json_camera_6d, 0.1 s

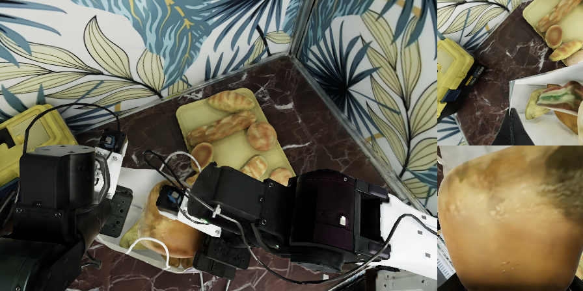R -17 138 460, -48 31 82, 27 -84 47, 84. L -190 74 477, -12 -15 98, 93 32 16, 2. Camera 774, -1 -46 -89
{"right": {"position": [-0.017, 0.138, 0.460], "rotation": [-0.838, -0.441, -0.322, 0.265, -0.844, 0.466], "gripper": 0.084}, "left": {"position": [-0.190, 0.074, 0.477], "rotation": [0.341, -0.934, -0.104, 0.933, 0.322, 0.163], "gripper": 0.002}}

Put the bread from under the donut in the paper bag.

{"right": {"position": [-0.018, 0.140, 0.464], "rotation": [-0.842, -0.438, -0.315, 0.264, -0.844, 0.467], "gripper": 0.081}, "left": {"position": [-0.190, 0.074, 0.477], "rotation": [0.340, -0.935, -0.102, 0.933, 0.322, 0.163], "gripper": 0.000}}
